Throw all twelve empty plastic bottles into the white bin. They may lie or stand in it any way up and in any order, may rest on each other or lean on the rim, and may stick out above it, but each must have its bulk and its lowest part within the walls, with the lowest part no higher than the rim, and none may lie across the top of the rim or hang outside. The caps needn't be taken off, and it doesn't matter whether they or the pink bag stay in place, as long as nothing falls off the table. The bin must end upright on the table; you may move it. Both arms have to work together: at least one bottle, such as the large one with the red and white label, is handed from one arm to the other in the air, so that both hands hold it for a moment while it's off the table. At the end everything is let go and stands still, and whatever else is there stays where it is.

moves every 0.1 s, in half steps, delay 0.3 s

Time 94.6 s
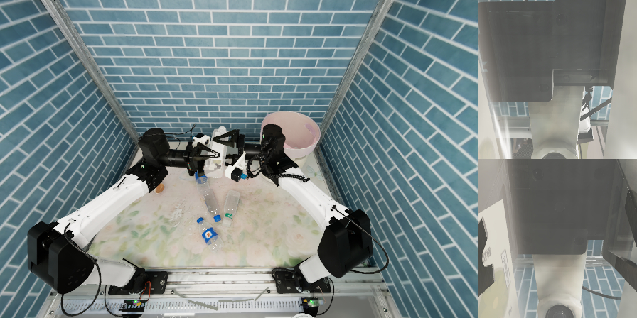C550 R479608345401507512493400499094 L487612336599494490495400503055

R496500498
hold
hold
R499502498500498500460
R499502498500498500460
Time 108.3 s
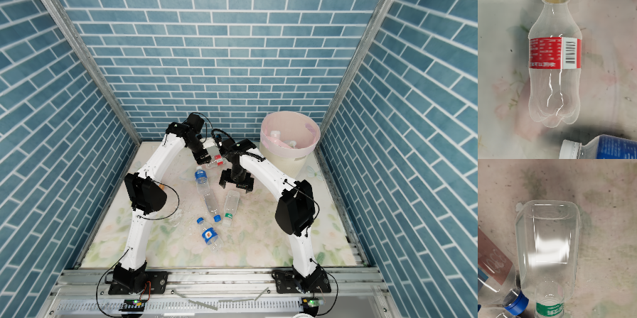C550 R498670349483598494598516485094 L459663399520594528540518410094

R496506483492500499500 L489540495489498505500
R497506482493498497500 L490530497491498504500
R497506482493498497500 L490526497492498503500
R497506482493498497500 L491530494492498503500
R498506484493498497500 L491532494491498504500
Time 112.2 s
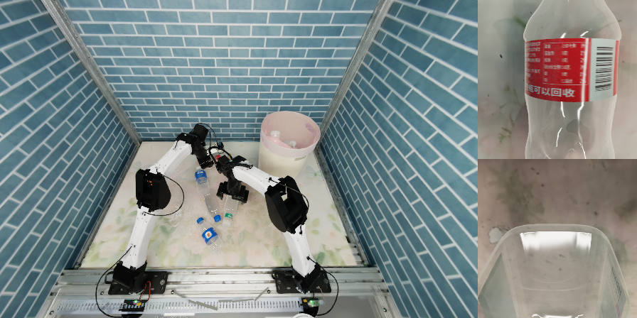C550 R493693347484598489597513480094 L459684407517594530540521411089

R494524499 L504552502494504502500
R496518501 L503546500494504502500
R496512501 L502542499494504502500
R497508502 L502536499494504502500
R498506501 L502532499496504501500
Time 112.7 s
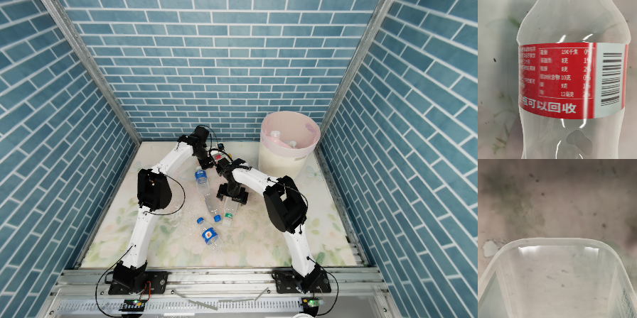C550 R493696347484598489597514480094 L459688408517594529540520411089

R497506500 L502530499496504501500
R499506498 L503530498496504501500
R499506498 L502528496496504501500
R500504500 L502522496
L502510496
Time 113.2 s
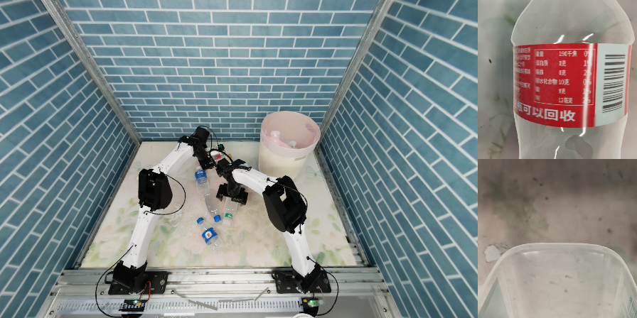C550 R493697347483598490597515480094 L459689408517594529540520411089

L500504497
L499502496
hold
hold
L498492501
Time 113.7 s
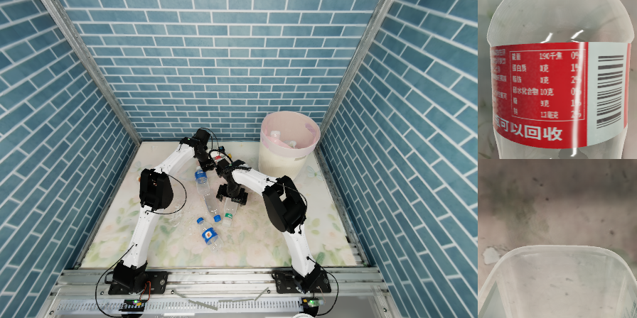C550 R493697347483598490597515480094 L459692408517595527538519410089

L500490503
L500490503
L500490503
L500490503
L500490503
L500492503
L500492503
L500492503
L500492503
L500492503
L500494500
hold
R500500500500500500460 L499500498498500501460
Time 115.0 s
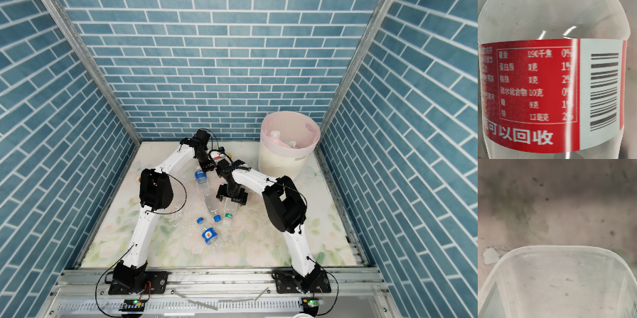C550 R493697347483598490597515480094 L459693408517595527538518409089

R500500500500500500460 L498500497498500501460
R500500500500500500461 L499500498498500501468
R500500500500500500479 L499504498498500501482
R500500500500500500481 L499504498500500500483
R500500500500500500481 L500504500500500500483
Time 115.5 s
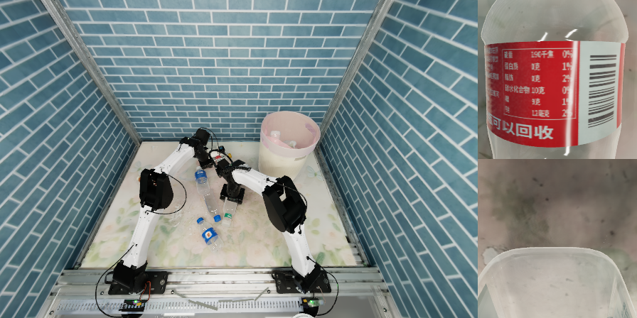C550 R493697347483598490597515480058 L459692408517595527538519410057

R500500500500500500481 L500504500
L500504500
L500504500
L500504500
hold
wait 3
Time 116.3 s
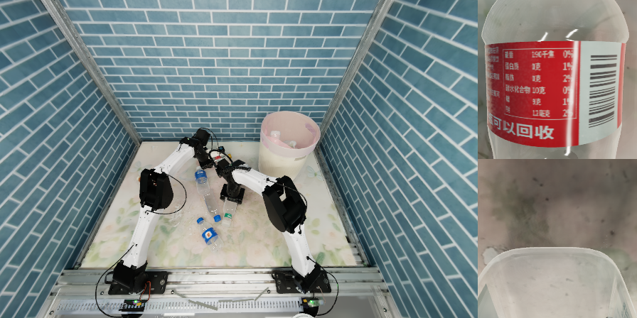C550 R493697347483598490597515480058 L459692407517595526538518409056

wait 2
R502474503502498499490 L498500487493498500490
R503446505502494499490 L496500473486498500490
R512420506508488497490 L502488462480494497490
R520402508513480498490 L510478451478490493490
R534394503515476494490 L517470451477486489490
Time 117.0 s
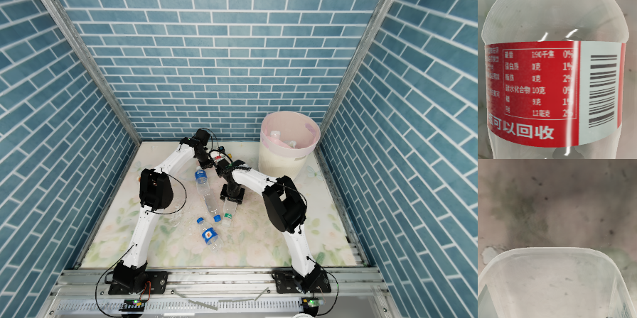C550 R493697347484598489597514480058 L459692408518595527538518409056

R532402504517480496490 L519472462483490490490
R540388508524472495490 L528448460486486483490
R552380507527464493490 L540432457485482476490
R563374506531458488490 L553414450485478472490
R571370511535454487490 L562398449487476468490
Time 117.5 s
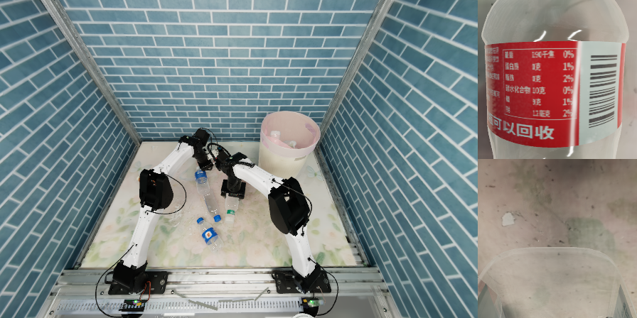C550 R495684347487599492599513493058 L459692401519597516544506411056

R577378509536452484490 L564390449487474465490
R580386509534452483490 L564390452487474465490
R580392509535450480490 L558392451484474464490
R580394509534450478490 L557396449484474464490
R581394511535452477490 L555396446482476464490
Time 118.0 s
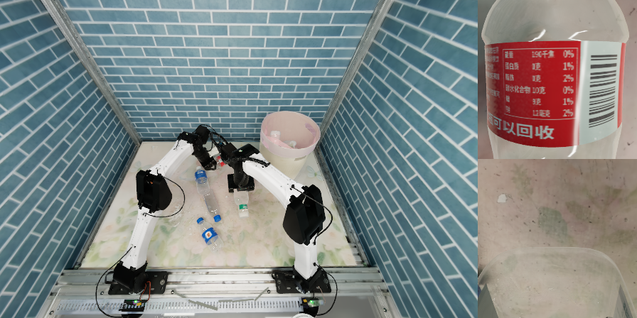C550 R504665347493600505598505521058 L467680393532594511556491418056

R581394511534452476490 L555394443482476464490
R581390514536452474490 L556396441479478463490
R579388515537454473490 L556398441479478463490
R582382518537454473490 L552396438479480463490
R583376520539456472490 L551392437479480463490
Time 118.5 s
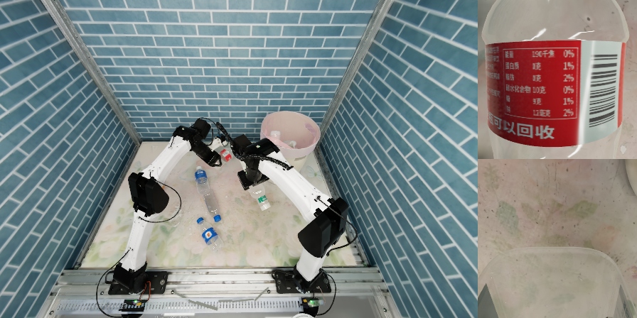C550 R516649348502598520587489548058 L474665385548587509564472429056

R583370524538456471490 L547394432476482463490
R583368524540458469490 L546398430473482465490
R580368529538458468490 L544402427471484466490
R579370532539458465490 L543404425471486466490
R571378545538458463490 L540400422471488466490
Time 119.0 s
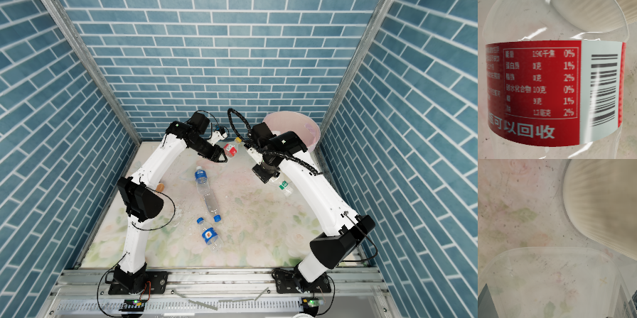C550 R527633350507593537571469564057 L481651376562578508565454440056

R567386556538458463490 L536396420470490465490
R553404571534460466490 L533398425470492468490
R540422587532460465490 L529408428469492470490
R521444581525466473490 L525426438475496476490
R511460585523468474490 L522426438477496477490
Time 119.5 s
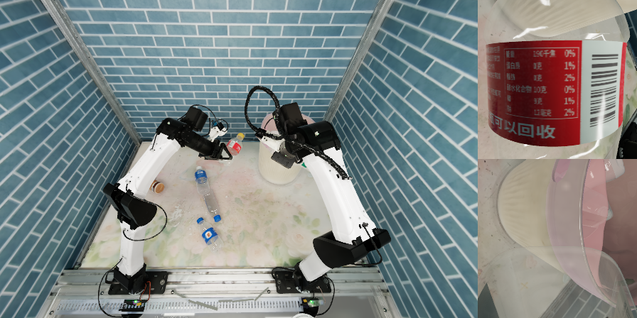C550 R540614357513583555546446571057 L488636364575566503560434455056

R509464589523468477490 L518424436477498477490
R511462591525468480490 L516426437477498477490
R509468589526472481490 L516434440479500481490
R504472578523474484490 L512442445480502482490
R500474569522478487490 L512448452484502484490
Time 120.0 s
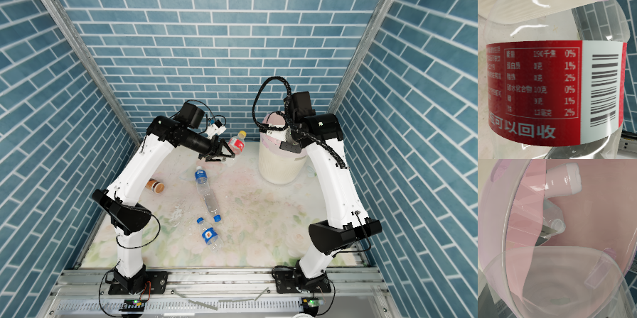C550 R546613373516576563519435574057 L491624353583555497552420470056

R501480560519480489490 L510456459486502488490
R502476550519484492490 L509462464489502488490
R503476542518488494490 L508466467492504489490
R501480536517490496490 L508468470493504490490
R502484533515492497490 L509468474496504491490
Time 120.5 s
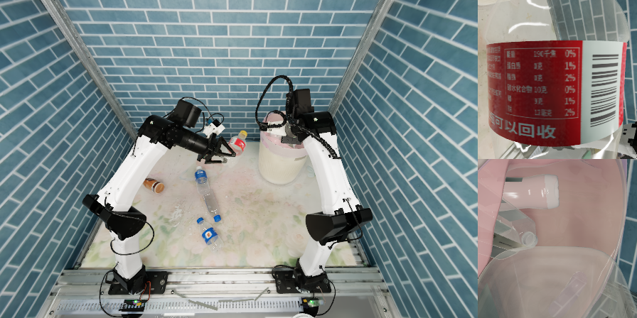C550 R546614382515572567504432573057 L493618346587549494547415478056

R503486532513494498490 L510468476499504491490
R503484532513494498490 L507466475499504491490
R503484532513494498490 L506464474499504491490
R501482526512496499490 L505464477500504490490
R502478520513496501490 L507466478501504492490
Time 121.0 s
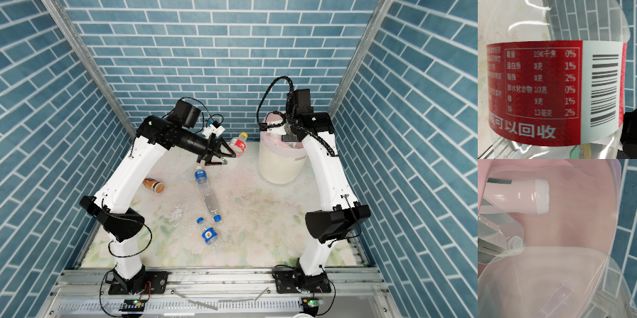C550 R547616387514571570497430571057 L493616343588547491545412483056

R502476516513498501490 L505468479503504493490
R502470513514498502490 L506472481503504493490
R504470512514500502490 L506472484504504492490
R504472512514500502490 L506474484503504493490
R504474509511500502490 L504476485505504494490
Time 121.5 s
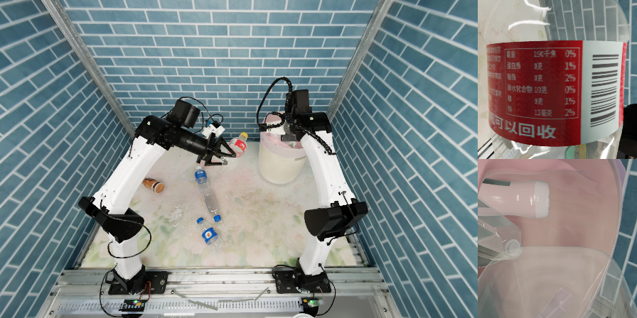C550 R546617388514571570495430572057 L493615342588546491544412484056

R503480505508500501490 L503482490504502495490
R500484500 L500488497
R500486497 L501494502
R499490496 L503502505
R499490496 L502504506
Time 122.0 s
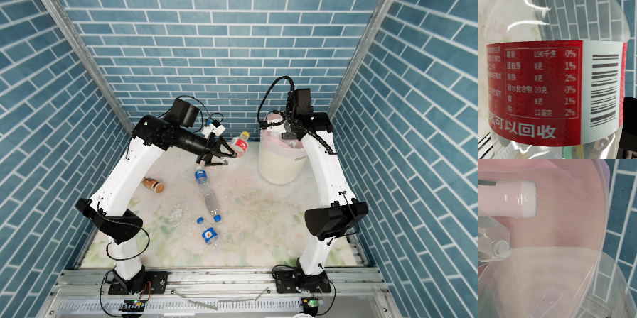C550 R547615391513567573495427568057 L494612340589544490541411482056

R499490496 L502504506
R501490494 L501506504
R499490496 L501506504
R499490496 L501506504
R500492497 L500506503
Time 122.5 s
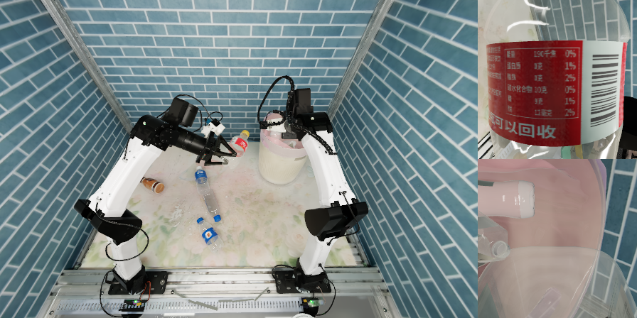C550 R547615391513567573495427568057 L494611340590543490541411482056

R500492497 L501506502
R500496497 L501506502
L500506503
R500504497 L500506503
R500504497 L501506502
R499506498 L501506502
R500506500 L501506502
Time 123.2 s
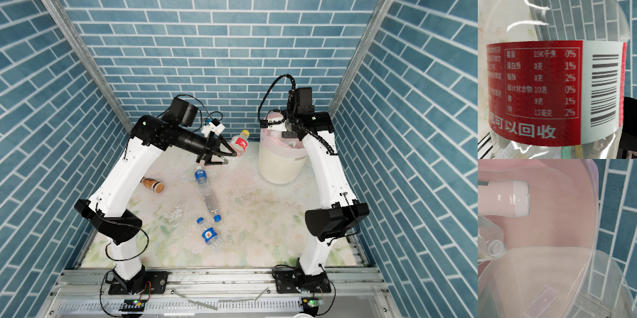C550 R547613390513566574495426567057 L494611340590543490541411481056

R500506500 L500506503
R502506499 L500506503
R500506500 L501504502
R500504500 L501504502
R500506500
R500504500 L500504503
R500504500498500501539
R500504500498500501539
R500504500500500500528
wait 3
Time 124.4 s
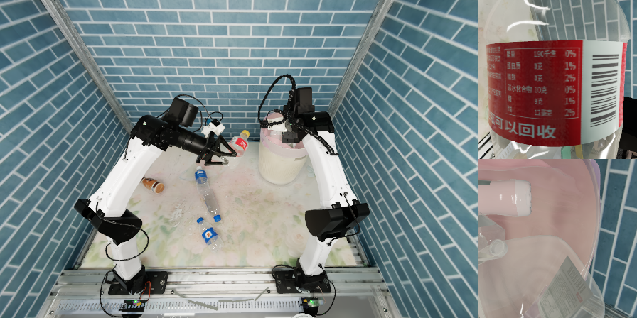C550 R547613390513567574495426567094 L494612340590543490541411482056

R500498503
R494490495505492504500
R488484486507484507500
R477472472513472511500
R469460463519464513500
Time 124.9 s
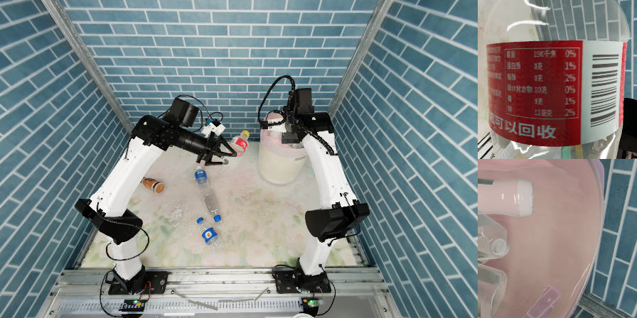C550 R547614390512567573495427568094 L494612340590543490541411482056

R461458456524456517500
R457458457527452517500
R455464458530450518500
R451466459532450517500
R449472460531450520500
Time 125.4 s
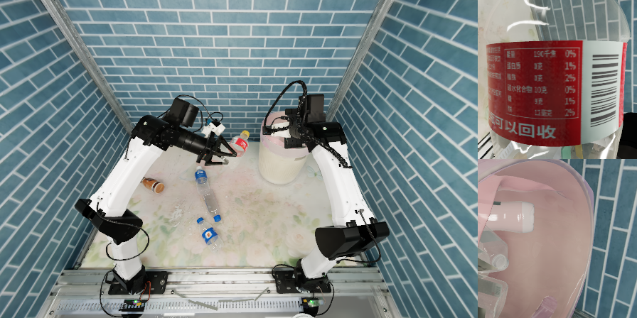C550 R543610379492561579490421560094 L494612340590543490541411482056

R450470457533450518500
R451472459532450521500
R450476457532450521500
R446480455531448522500
R444482452531448522500
